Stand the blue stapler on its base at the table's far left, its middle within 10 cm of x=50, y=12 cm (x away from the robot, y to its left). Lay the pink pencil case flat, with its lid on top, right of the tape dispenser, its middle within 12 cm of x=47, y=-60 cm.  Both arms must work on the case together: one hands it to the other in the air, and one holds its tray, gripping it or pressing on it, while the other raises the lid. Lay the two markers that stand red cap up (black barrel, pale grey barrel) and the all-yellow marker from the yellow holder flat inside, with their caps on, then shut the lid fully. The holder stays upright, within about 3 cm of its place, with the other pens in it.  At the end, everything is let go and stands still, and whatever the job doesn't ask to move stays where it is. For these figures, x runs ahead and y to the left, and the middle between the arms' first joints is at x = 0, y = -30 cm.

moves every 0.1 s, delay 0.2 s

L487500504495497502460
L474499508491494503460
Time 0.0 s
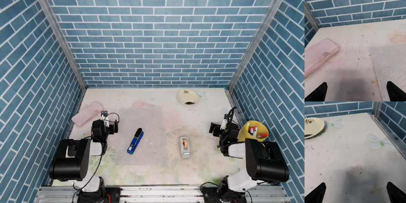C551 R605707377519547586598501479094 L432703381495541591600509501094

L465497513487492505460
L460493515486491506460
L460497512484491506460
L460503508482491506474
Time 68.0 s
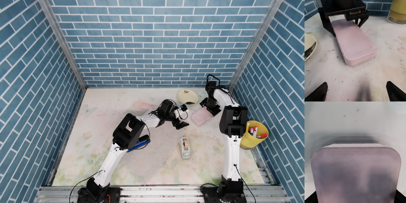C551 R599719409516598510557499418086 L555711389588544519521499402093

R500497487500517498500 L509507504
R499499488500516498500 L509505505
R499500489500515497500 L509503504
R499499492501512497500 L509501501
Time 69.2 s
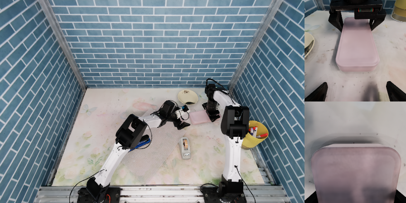C551 R598720401518598503522499402086 L558714391588544519522499402093

R500497501
R500497502
R500499502
R501499501
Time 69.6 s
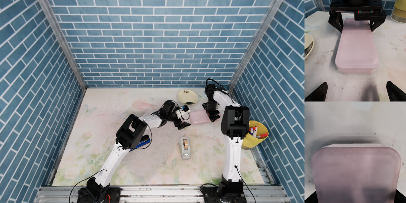C551 R598720400519598503521499402086 L559714391588544519522499402093

hold
hold
hold
hold
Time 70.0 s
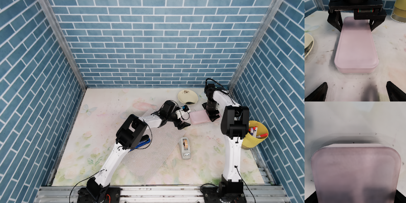C551 R598719401520598503521499402086 L558714391588544519522499402093

hold
L504504501
L508508502
L511512502
L513513501
L509508500
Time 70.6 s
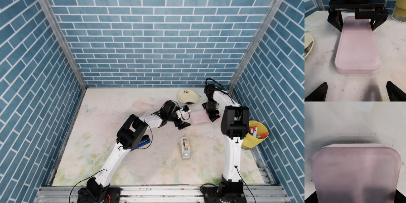C551 R598719401520598503521499402086 L560716392588544519522499402093

L505502500
hold
hold
hold
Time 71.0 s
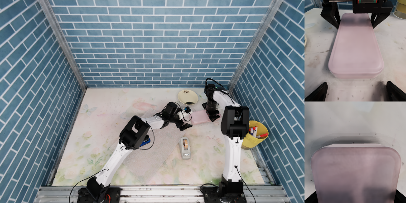C551 R598719401520598503521499402086 L562719392588544519521499402093

L504499502
L507499502
L510499502
L510501500
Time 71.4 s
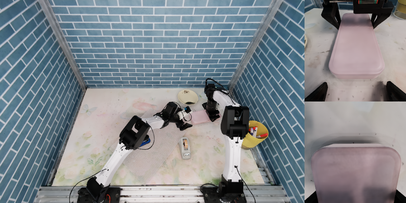C551 R598719401520598503521499402086 L563718392588544519522499402093

L508503500
L507503500
L507503501
L506503501
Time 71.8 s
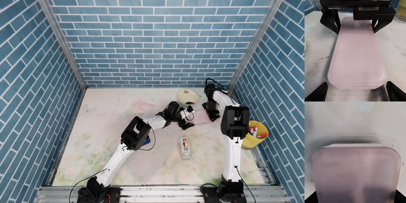C551 R598719401520598503521499402086 L566718393588543519522500402093

L504503500
L502503499
L501503499
hold
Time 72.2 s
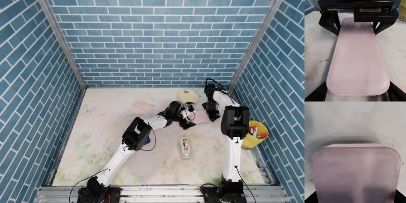C551 R598719401520598503521499402086 L568718393588544520522500402093

hold
hold
hold
hold
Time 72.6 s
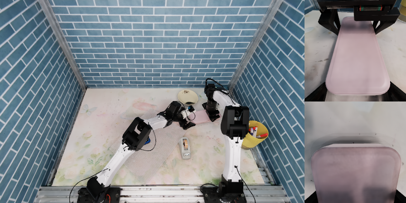C551 R598719401520598503521499402086 L568718393588544519522499402093

hold
hold
hold
hold
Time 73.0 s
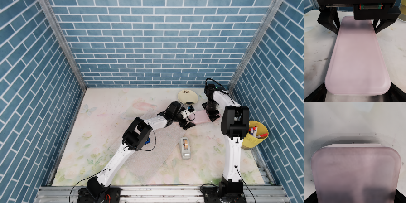C551 R598719401520598503521499402086 L568719393588544519522499402093

hold
hold
hold
hold
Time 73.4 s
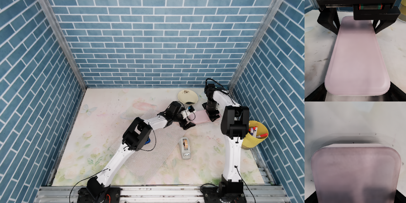C551 R598719401520598503521499402086 L568718393588544519522499402093

R500500500500500500514 L501500500500500500495
R500500500500500500509 L501500500500500500495
R499500500500500500507 L501500500500500500493
R500500500 L500500500500500500493
L500499501500500500493
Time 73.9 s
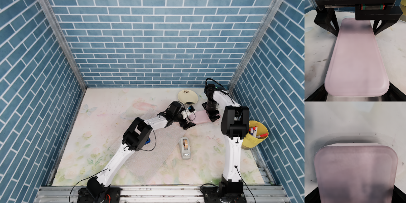C551 R598719401520598503521499402093 L568719393588544519522499402088

L499500501500500500493
R502492502502500500500 L499500501500500500495
R505483504504501500500 L499500501500500500495
R507474505507502500500 L499500501500500500506
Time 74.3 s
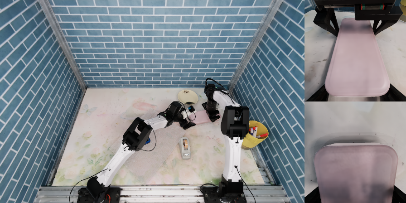C551 R598719401520598504521499402093 L568719393588544519522499402085

R508468505508502500500
R511466505508502499500
R513468504508503499500
R504477498510501503500
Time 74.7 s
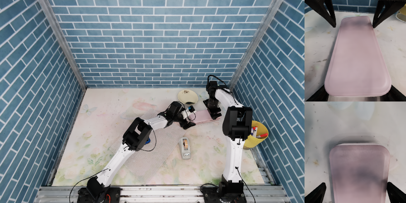C551 R599711402521597510520506402093 L568719393588544519522499402085

R496484492513499507500
R488489488516496511500
R484489494519495513500
R483488501522494514500
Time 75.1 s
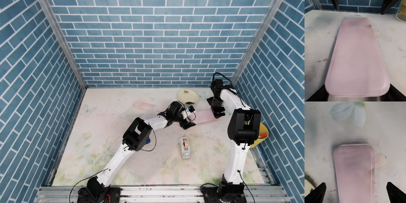C551 R600704398518597518519514403093 L568719393588544519522499402085

R482488504523494514500
R481489504523494514500
R481487505523493514500
R483491506523493513500
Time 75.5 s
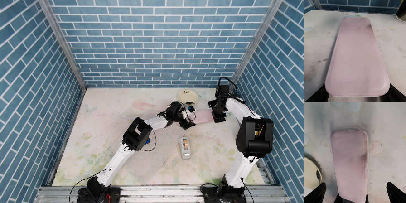C551 R595701391505594534519532407093 L568719393588544519522499402085

R485494507524494512500
R489506510523495510500
R492512513522496508500
R496509518519497506500
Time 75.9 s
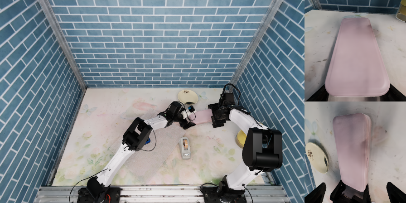C551 R591700386492586550517550415093 L568719393588544519522499402085

R497505521517498504500
R498499524516499503500
R498502522514499503500
R499506518511499502500
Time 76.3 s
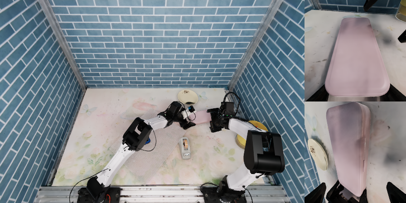C551 R590706386487579560516561422093 L568719393588544519522499402085

R499506514507499502500
R499508514505500502500
R499508514503500502500
R499511515
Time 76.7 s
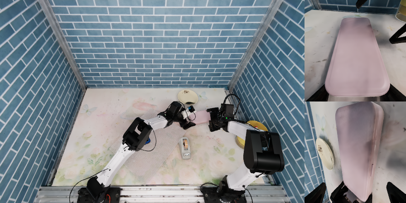C551 R589706389486574566516568428093 L568719393588544519522499402085

R498511514
R498507514
R499502514503499501500
R499499514504499501500
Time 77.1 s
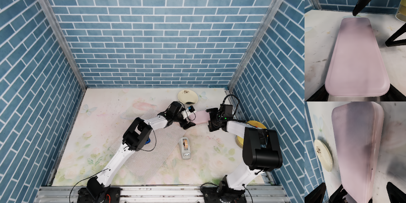C551 R589709390486574566515567427093 L568719393588544519522499402085

R499499513504499501500
R499499513504499501500
R499500513503499501500
R499500511
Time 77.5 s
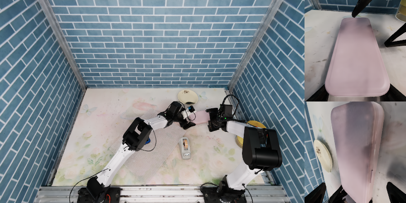C551 R589709390486574566515567428093 L568719393588544519522499402085

R499498508
R500497504
hold
hold
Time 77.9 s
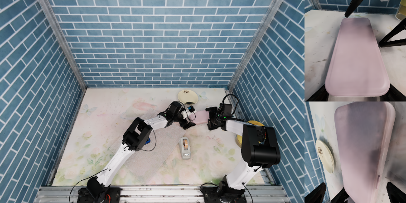C551 R589710393485572567515569429093 L568719393588544519522499402085

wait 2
R499501503
R499501507
R499501509
R500501509
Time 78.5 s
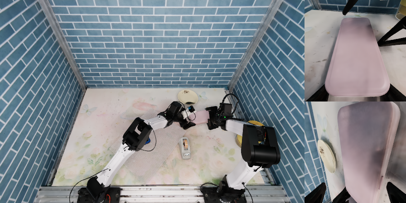C551 R589709394485572568515570430093 L568719393588544519522499402085

R500502505
R500501503
R500498501 L501500498
R500495501 L501500498
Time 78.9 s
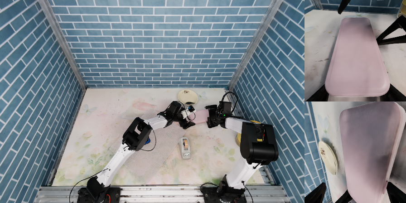C551 R589709397484572568514570430093 L568719394587544520523499403085

R500492501 L501500498
R500490501 L501500498
R500487501 L501500498
R500484501 L501500498
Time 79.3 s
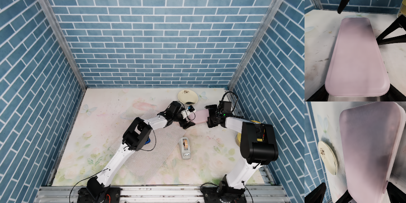C551 R589709397484573567514569429093 L568719394588544520522499403085

R500480502
R499477503
R499473505503500499500
R499469506504500499500
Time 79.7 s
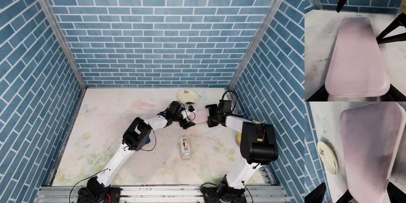C551 R589708397484574565514567427093 L568719394588544520522499402085

R498467509504500499500
R497466511504500499500
R497474507503500499500
R497483501
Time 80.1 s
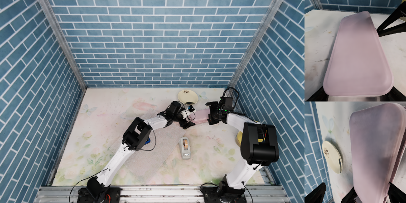C551 R589703399484573566514568428093 L568719393588544519522499402085

R497492496
R497493495
R498492496
R498492496
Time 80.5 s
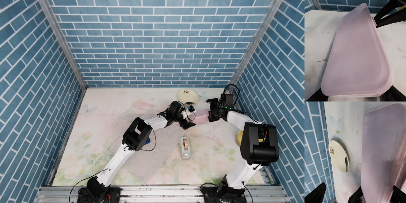C551 R589699401484572567514569429093 L568718393588544519521499402085

R499492497
R499494498
R499496500
R499497501 L499500502
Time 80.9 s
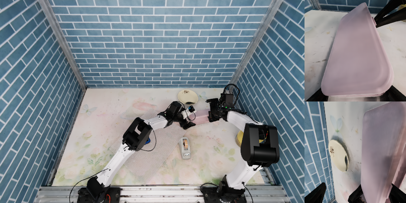C551 R589698400485573567514569429093 L568718393588544518521499402085

R500498501
R500498501
R500498501
R500498501
R500498501
R500498501
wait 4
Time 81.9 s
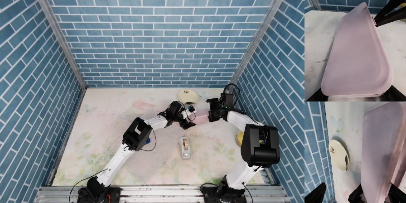C551 R588698400485573567515569429093 L568718393588544519521499402085

hold
hold
hold
hold
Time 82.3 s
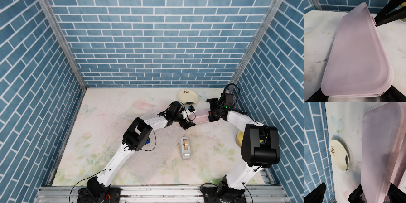C551 R588697400485573567515569429093 L568718393588544519522499402085

hold
R498494508
R497489516499500499500
R495485524497500499500
R493484530494500498500 L499503499
R492491532491500498500 L500506494498502501500
R494502527487501498500 L502505492498503501500
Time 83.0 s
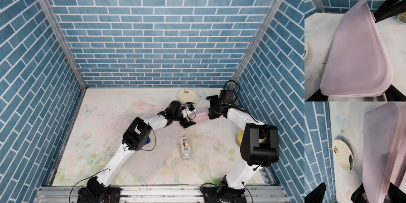C551 R588693404485573567515569429094 L568717395588543522524500403085

R495517520482501497500 L502503493
R496531513477502497500 L502502496
R496540508474502497500
R496543503475502497500
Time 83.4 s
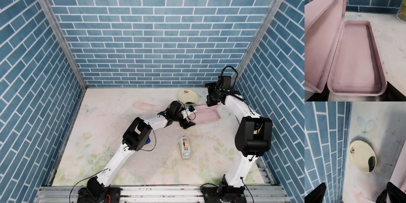C551 R585681419486571569517570431094 L568718393587545519522499402085

R498542497476501497500 L499500502
R500540490479501497500 L499500502
R500538490481501497500 L499500502
R500537490483501497500 L499500502
